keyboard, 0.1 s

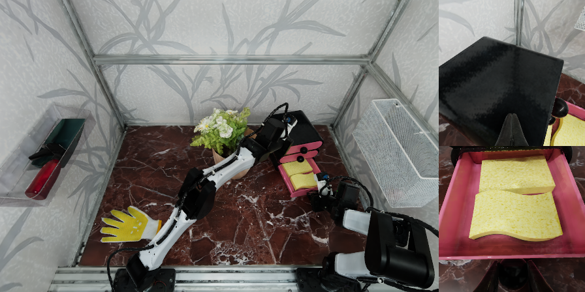R 388 842 441, -17 67 73, 98 2 21, 31. L 278 685 613, 67 42 62, 68 0 -74, 0. Camera 882, 0 77 64, 100 0 0

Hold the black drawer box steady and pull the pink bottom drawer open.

R> d1 s3 x6
